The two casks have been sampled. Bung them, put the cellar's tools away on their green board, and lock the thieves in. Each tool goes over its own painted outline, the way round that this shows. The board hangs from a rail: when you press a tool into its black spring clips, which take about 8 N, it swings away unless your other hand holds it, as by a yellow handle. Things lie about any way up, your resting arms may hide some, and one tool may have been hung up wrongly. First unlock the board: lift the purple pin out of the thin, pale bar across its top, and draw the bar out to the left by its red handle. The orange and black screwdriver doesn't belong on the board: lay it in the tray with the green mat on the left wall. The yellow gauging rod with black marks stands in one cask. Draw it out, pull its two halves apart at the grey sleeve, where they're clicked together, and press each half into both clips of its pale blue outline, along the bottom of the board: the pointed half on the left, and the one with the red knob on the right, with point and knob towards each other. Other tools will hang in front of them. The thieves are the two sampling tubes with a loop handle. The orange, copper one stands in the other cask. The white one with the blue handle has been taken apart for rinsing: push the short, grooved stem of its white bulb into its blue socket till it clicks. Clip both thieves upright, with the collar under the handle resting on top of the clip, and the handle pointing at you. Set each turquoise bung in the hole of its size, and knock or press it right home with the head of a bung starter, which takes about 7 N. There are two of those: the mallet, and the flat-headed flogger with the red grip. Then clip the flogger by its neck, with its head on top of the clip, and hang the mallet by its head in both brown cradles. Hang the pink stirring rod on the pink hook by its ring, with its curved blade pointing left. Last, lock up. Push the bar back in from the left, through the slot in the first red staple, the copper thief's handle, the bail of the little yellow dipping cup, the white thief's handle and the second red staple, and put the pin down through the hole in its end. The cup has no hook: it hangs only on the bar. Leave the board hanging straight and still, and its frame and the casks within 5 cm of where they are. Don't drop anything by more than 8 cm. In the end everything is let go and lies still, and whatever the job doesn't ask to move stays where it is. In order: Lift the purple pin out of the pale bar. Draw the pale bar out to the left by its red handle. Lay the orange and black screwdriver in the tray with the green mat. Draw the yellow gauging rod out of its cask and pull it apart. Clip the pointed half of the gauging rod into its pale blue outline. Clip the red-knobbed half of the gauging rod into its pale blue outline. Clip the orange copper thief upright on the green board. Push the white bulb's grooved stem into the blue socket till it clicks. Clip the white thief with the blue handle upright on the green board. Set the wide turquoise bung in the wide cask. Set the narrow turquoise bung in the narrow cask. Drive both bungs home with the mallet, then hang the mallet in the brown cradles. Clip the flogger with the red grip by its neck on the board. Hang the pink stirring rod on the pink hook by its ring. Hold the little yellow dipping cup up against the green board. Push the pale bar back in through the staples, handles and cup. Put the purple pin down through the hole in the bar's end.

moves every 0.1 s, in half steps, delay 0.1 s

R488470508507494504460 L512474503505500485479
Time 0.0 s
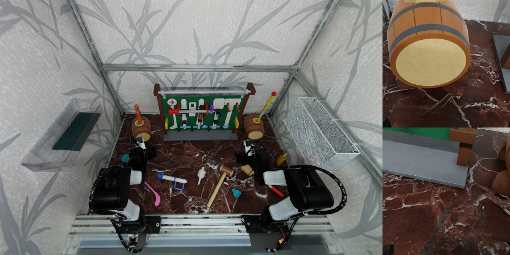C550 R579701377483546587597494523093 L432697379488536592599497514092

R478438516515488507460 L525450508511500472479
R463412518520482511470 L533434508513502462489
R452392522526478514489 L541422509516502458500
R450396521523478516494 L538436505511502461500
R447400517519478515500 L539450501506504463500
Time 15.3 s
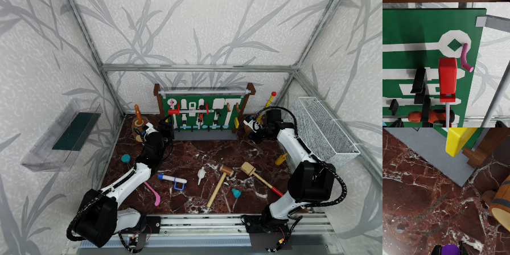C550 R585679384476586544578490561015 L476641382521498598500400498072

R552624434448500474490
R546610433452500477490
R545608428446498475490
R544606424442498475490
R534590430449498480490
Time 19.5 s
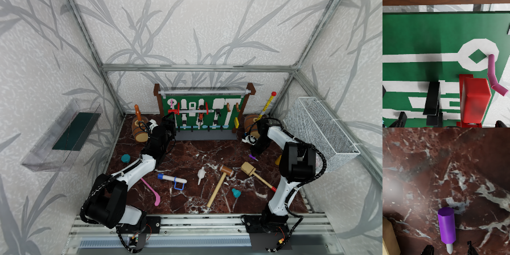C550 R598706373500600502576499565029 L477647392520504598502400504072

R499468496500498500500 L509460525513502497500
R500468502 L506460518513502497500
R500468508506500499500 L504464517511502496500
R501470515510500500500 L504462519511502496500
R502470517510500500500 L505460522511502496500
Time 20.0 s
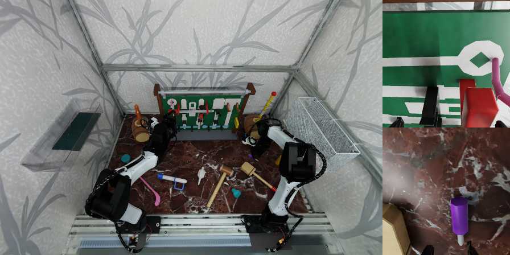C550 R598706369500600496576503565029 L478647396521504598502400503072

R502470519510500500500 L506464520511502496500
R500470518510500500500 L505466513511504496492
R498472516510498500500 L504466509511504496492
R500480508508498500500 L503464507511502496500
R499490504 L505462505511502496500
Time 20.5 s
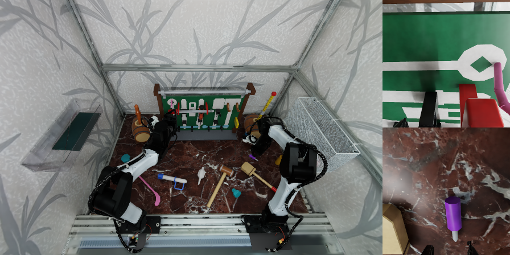C550 R598703371500600500576500566029 L479647398521504598502400503064

L505462505511502496500
R500504500 L503462505511502496500
R500504500 L503468503509502496460
R500504500 L502482502506502499460
R498504500 L502494502502502500460
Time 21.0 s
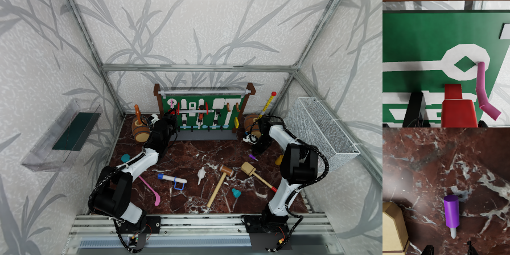C550 R598702371500600501575499566029 L479642398521499598500400499035

R500504500 L500500500500500500475
R500504500 L500506500498500502481
R500504500 L500504500498500502481
R500504500 L500504500498500502481
R500504500
L500504500
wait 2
R500504498
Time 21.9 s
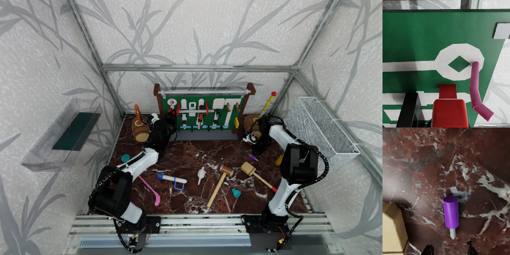C550 R598702372500600502575499566029 L479641399522498598500400498019

R498504498 L500504500
R498504498 L500504500
R498504498 L500504498
R500504498 L500504500
R500504498 L498504500
R500504498
R500504498
R500504498
L498504500
L498504500
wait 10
L486504499
L472502498
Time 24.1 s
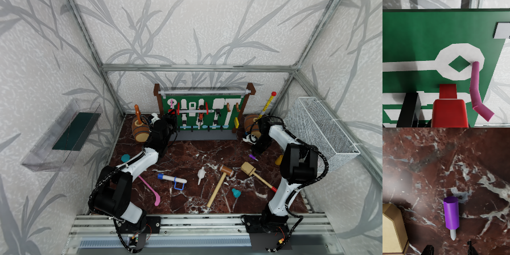C550 R598702372500600502575499566029 L479641399522498597500400498020

L448504496
L431504495
L421504494
L421504494
L423502495
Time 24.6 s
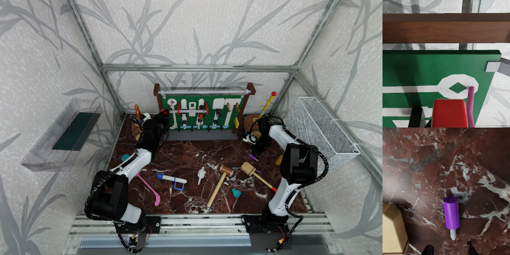C550 R598702372500600502575499566029 L468641399522499597501400499020

L423504495
L426504493
L426502493
L426502493
L426502493
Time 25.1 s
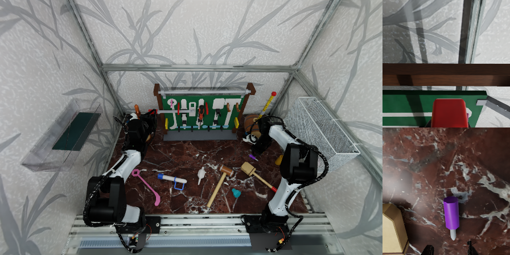C550 R598702372500600502575499566029 L450642398522500598500400500019

L428502494
L432500493
L458500495503504503490
L468498497505504503490
L474498498505506503490
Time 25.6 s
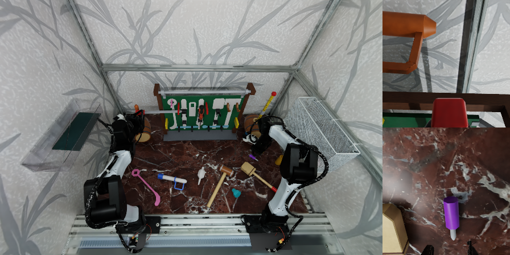C550 R598702372500600502575499566029 L436642397520501598499400501019

L469498499505504503490
L473498502505504503490
L483496504505504503490
L491490504506506501490
L493482505510506502490
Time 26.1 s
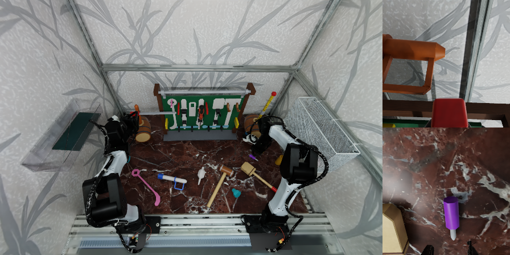C550 R598702372500600502575499566029 L429645396520503598500400503019

L491478504510506502490
L490476506512504503490
L490474506512504503490
L496470507512504503490
L500468508514504503490
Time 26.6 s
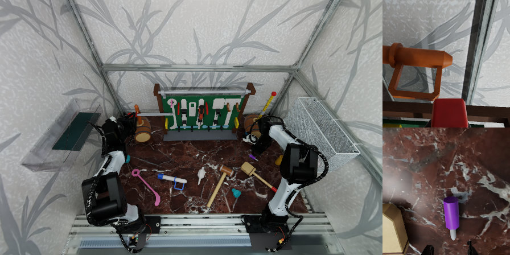C550 R598702372500600502575499566029 L426646396520504598500400504020

L505466507514504503490
L505466507514504501490
L504466509514504501490
L504466509514504501490
L503466507514504503490
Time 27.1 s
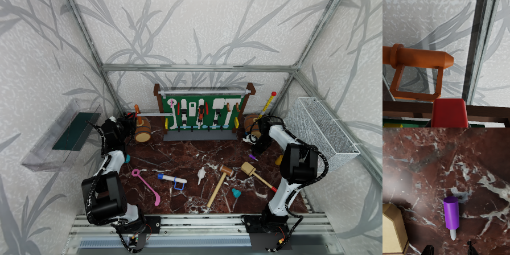C550 R598702372500600502575499566029 L426646396521504598500400504019

L503468503512502501490
L502476500510502500490
L500486500
L500494500
hold
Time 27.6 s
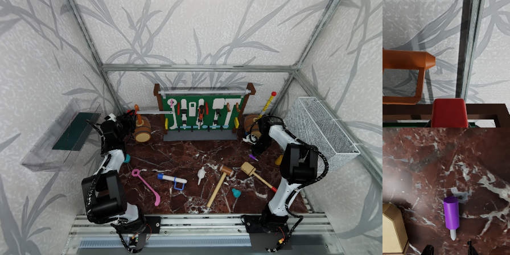C550 R598702372500600502575499566029 L426642397522498597501400498019

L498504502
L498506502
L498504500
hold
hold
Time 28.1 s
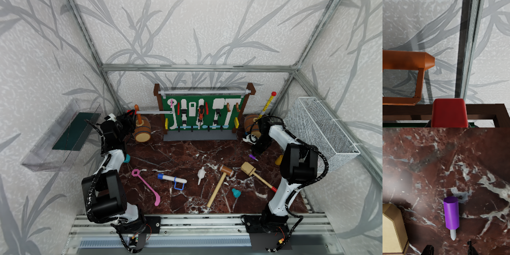C550 R598702372500600501575499566029 L426642397522498597500400498020

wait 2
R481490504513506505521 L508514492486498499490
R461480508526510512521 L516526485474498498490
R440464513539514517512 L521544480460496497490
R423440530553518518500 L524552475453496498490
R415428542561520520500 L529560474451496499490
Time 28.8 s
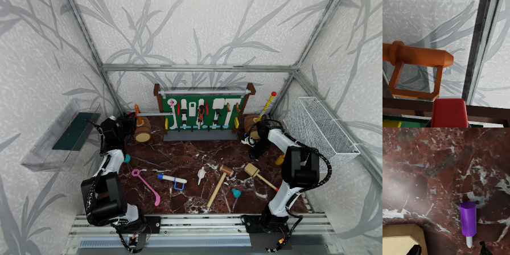C550 R591702369495599510578497563049 L427646396521511597497401512019

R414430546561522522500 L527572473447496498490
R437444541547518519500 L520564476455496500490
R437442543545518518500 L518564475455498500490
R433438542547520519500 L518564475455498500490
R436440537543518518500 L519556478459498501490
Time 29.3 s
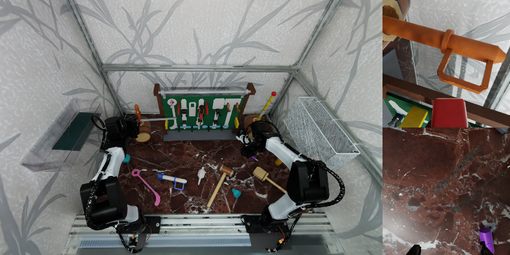C550 R579696371489594532583491556049 L429655393520533592494406535019

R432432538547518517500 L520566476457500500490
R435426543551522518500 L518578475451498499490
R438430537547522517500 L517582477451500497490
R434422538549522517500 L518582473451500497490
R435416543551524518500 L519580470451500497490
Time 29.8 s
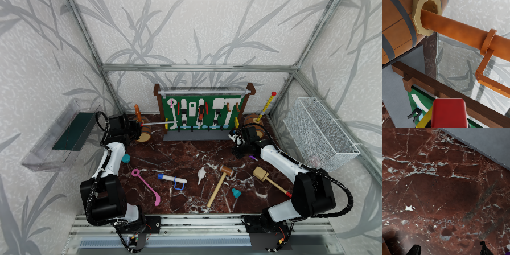C550 R563690372483585550587489549049 L431663392519553583492417555019

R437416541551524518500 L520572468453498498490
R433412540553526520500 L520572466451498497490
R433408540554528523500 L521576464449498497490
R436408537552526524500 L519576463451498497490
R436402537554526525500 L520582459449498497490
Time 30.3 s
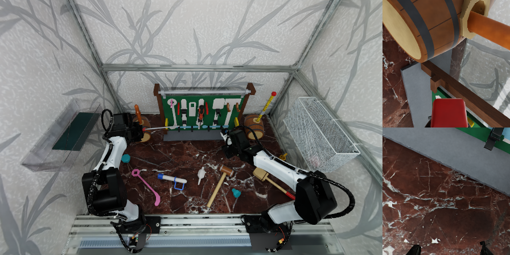C550 R549685373482574565590485542049 L433671390519568571490429570019

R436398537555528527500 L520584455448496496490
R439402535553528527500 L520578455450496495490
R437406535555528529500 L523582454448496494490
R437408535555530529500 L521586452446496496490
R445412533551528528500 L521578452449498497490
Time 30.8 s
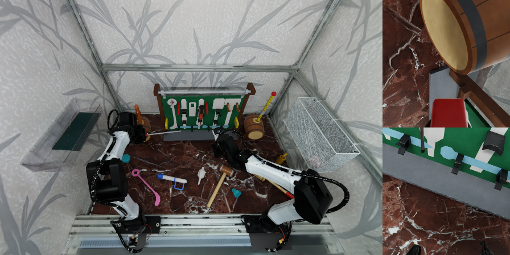C550 R533676374482555582594484531049 L435683388520583553487449585019

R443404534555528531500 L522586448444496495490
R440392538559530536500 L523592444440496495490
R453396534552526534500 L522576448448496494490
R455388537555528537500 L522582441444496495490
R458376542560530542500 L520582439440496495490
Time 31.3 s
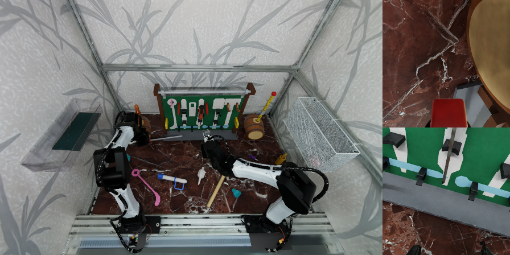C550 R521674376486537592596484521049 L437696386521592534484469594019

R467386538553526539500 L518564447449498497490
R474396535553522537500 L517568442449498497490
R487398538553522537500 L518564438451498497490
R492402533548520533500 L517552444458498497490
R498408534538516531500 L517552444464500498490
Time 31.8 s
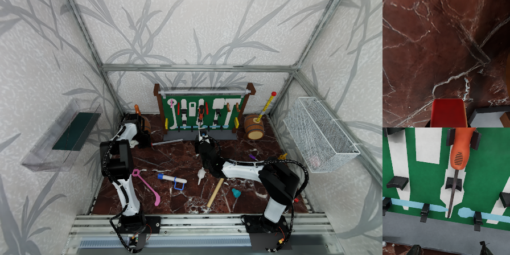C550 R515670381491517598599489511049 L437705386522595520482484597020

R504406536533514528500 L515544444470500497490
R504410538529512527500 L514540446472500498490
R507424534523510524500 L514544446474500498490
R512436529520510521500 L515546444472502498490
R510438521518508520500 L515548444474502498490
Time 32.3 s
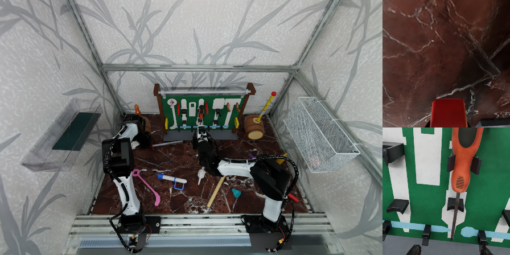C550 R513666386493508599599493507049 L437708386523596517481488597020

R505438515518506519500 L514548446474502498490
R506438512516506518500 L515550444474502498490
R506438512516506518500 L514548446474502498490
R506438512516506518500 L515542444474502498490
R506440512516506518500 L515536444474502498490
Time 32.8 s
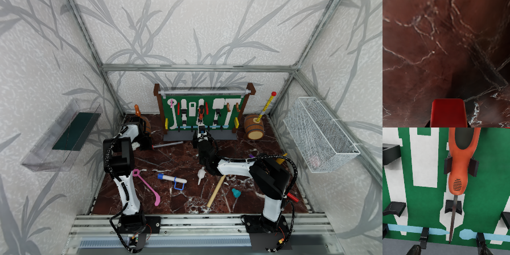C550 R514665387494506600600494507049 L437712386523596516481488597020

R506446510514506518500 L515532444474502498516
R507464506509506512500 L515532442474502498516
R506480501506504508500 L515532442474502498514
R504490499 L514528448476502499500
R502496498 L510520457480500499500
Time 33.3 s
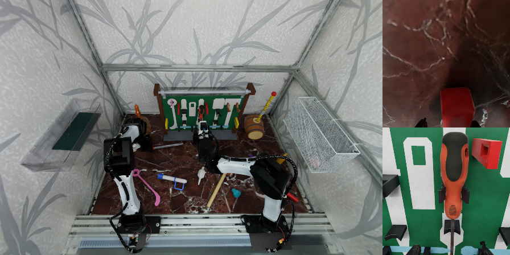C550 R514659388496499600600501504049 L438715383523596512482492598034

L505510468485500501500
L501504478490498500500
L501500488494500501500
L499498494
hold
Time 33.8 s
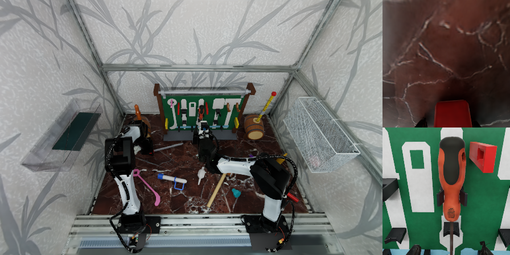C550 R514658388496499600600501504049 L439716379524597506482499598034

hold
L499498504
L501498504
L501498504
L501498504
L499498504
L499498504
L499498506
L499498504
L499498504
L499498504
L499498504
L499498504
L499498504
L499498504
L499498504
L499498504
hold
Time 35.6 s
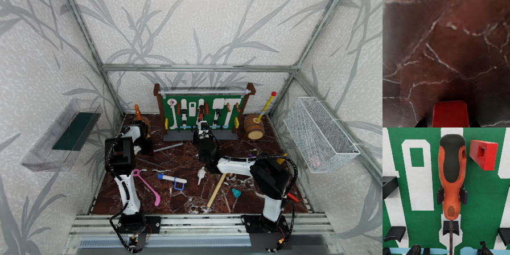C550 R514659388496500600600501504049 L439716379523597505482499598034

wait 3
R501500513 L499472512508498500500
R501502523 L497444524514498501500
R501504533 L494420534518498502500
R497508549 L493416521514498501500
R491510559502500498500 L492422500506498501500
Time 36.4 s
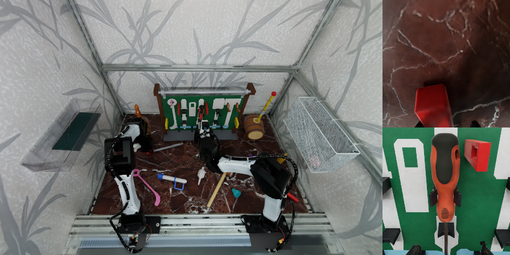C550 R516659391498500600600501502049 L439712383523597510482494598034

R487510546 L495444487
R486508544 L497464469492500498500
R484502542 L497476460486500499500
R483496539 L496476462488500499500
R487500538 L496476474494500499500
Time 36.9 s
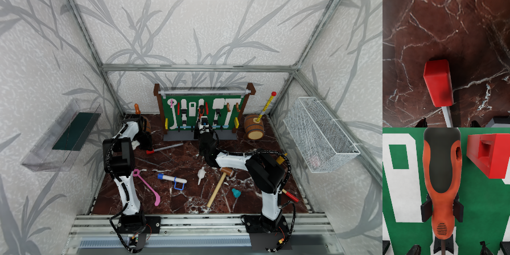C550 R516660399499499600600500501049 L439706381523597507482497598034

R487504532 L496478483
R487504532 L494478488
R487506532 L494478490
R488506526 L494478490
R488506524 L494478490
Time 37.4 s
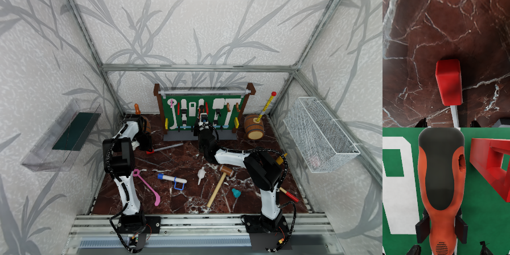C550 R516660403498499600600500502049 L439706380523597505482499598034

R488504526 L494480492
R489504528 L497484495
R490504524 L499494496
R490506518 L503502497
R489504514 L502504498
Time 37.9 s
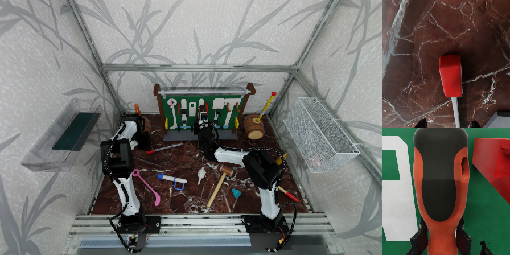C550 R516660405498499600600500502050 L438703379523597507482498598034

R489504514 L502504498
R489502512 L502504498
R489502512 L502504498
R491504510 L502504498
R497502505 L502504498
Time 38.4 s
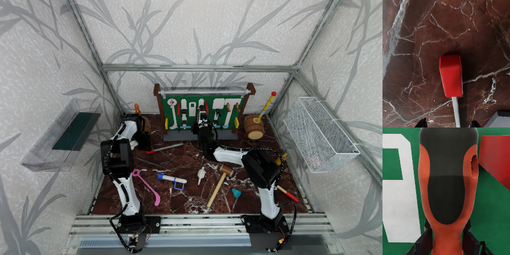C550 R515660406497499600600500503050 L438703379523597507482498598034

L502504498
hold
hold
R500498500500500500460
R500498500500500500460
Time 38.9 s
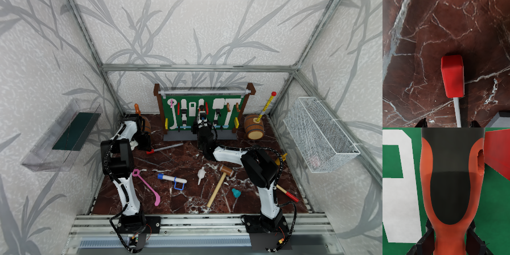C550 R514661407497499600600500503041 L438703379523597506482498598034

R500498500500500500469
R500498500500500500479
R500498500500500500479
R500498500500500500479
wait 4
R498498498
R497496495
R494496490500498500490
R493494486
R490494479
R491494475500496500490
R495496478
R494496472
R493496468
R493496466
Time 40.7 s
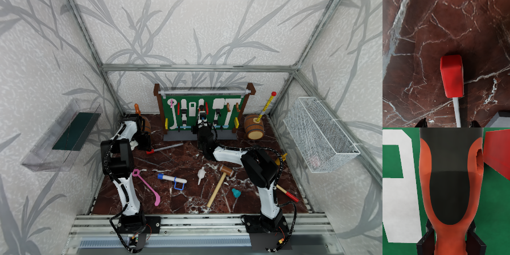C550 R514661407497499600600499503022 L438703379523597506482498598034

R494496462
R496496456
R494496455
R494498454
R498498456
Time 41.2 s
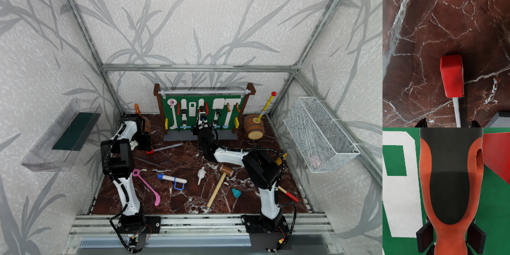C550 R514660404497499600600499503022 L438703379523597506482498598034

R503500460
R503496462502500502490
R503488462
R503482460503500505490
R504478464505500505490
